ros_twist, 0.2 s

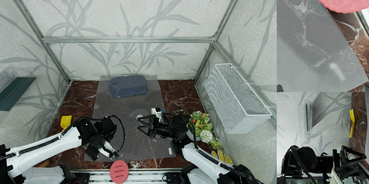R 219 -66 217, 25 97 -1, -2 -1 -100, 94. L 142 132 98, 2 -2 -100, -81 58 -2, 94. Camera -51 -59 800, 64 0 -77, 0 -100 0

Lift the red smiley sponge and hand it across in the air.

right_twist: {linear: {x: 0.000, y: 0.000, z: 0.000}, angular: {x: 0.00, y: 0.00, z: 0.00}}
right_gripper: {position: 0.095}
left_twist: {linear: {x: -0.146, y: -0.179, z: -0.005}, angular: {x: 0.09, y: 0.00, z: -1.48}}
left_gripper: {position: 0.095}
